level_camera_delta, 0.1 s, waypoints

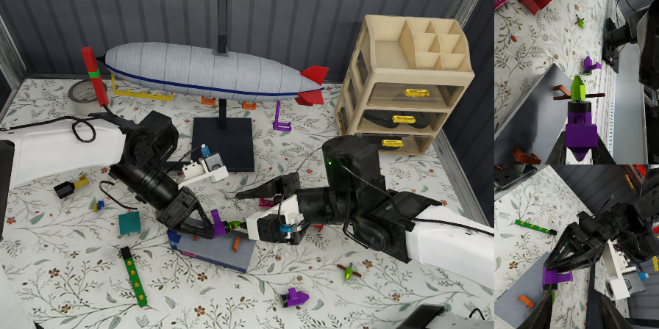R 24 519 324, -91 39 15, -18 -70 69, 42. L -43 590 324, 74 57 -36, 20 -70 -69, 21. Camera 696, 4 78 63, 100 -5 0

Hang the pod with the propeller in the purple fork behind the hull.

R511527499502496486499 L504489501500499496489
